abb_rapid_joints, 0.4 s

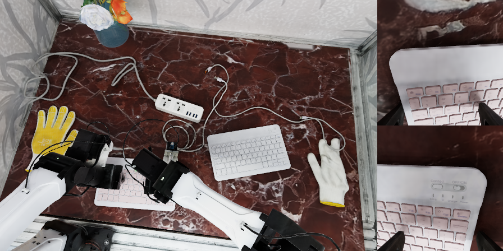R joints 62 120 84 -47 -4 60, 179 71 19, -1 15 -99, 5 -99 -15, 79. L joints -10 75 33 -45 8 -13, 177 249 19, 1 -14 -99, 4 -99 14, 79. Camera 141 2 777, 29 3 -96, 12 -99 0
T_ROB_R: MoveAbsJ [62.2,120.2,84.1,-47.0,-4.4,60.0], vmax, fine, tool0;
T_ROB_R: g_MoveTo 79.1;
T_ROB_L: MoveAbsJ [-10.2,75.1,32.9,-45.4,7.7,-13.3], vmax, fine, tool0;
T_ROB_L: g_MoveTo 78.8;

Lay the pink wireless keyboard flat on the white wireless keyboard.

T_ROB_R: MoveAbsJ [62.2,122.5,86.0,-45.0,-5.2,60.2], vmax, fine, tool0;
T_ROB_R: g_MoveTo 80.0;
T_ROB_L: MoveAbsJ [-10.6,75.7,32.0,-44.6,10.2,-13.3], vmax, fine, tool0;
T_ROB_L: g_MoveTo 79.4;
